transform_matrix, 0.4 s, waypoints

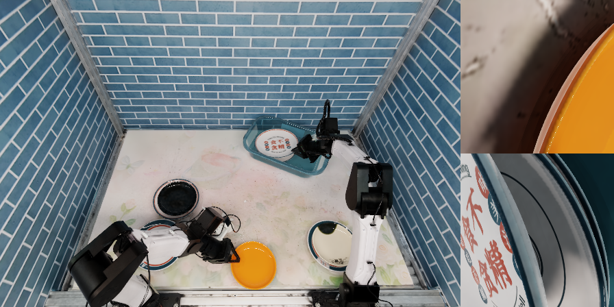R 563 -232 74, 46 51 -73, -49 -53 -69, 5. L 133 39 21, -14 -68 -72, -15 -70 70, 25. Camera -121 60 890, 63 -1 -77, -1 -100 1
right matrix: 0.739 -0.495 0.457 0.563 -0.674 -0.531 0.514 -0.232 -0.011 -0.687 -0.726 0.074; gripper: 0.005
left matrix: 0.978 -0.151 -0.143 0.133 -0.208 -0.702 -0.681 0.039 0.002 0.696 -0.718 0.021; gripper: 0.025

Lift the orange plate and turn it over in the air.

right matrix: 0.739 -0.500 0.452 0.561 -0.674 -0.536 0.509 -0.232 -0.013 -0.680 -0.733 0.075; gripper: 0.000
left matrix: 0.978 -0.152 -0.143 0.133 -0.209 -0.701 -0.682 0.039 0.003 0.697 -0.717 0.021
